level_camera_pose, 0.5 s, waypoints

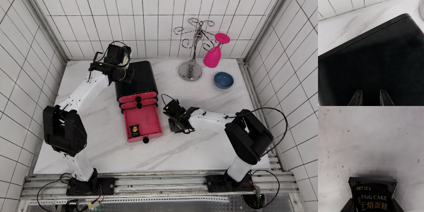R 105 864 396, -4 93 35, 98 -3 19, 41. L -140 684 574, 18 78 60, 96 0 -29, 23. Camera 884, 1 86 50, 100 -1 0
R526716349496593535598497519041 L465671394518578560596500471023

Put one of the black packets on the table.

R525715350492592537598500520039 L465677392516582555596500471022
